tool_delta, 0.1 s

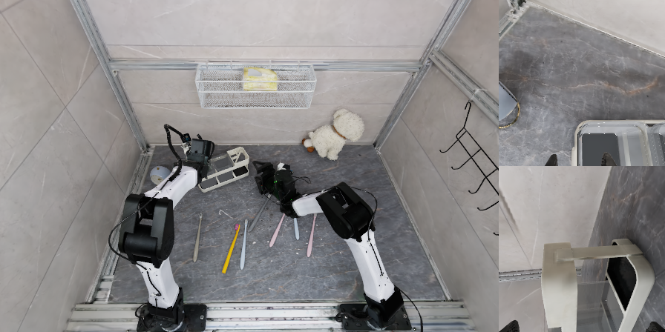R 39 798 640, -57 19 80, 12 98 -14, 85. L -205 724 618, -30 66 69, 90 -5 44, 25. Camera 885, 1 77 64, 100 -1 0

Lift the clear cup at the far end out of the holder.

R496489504506499502499 L500500500500500500499
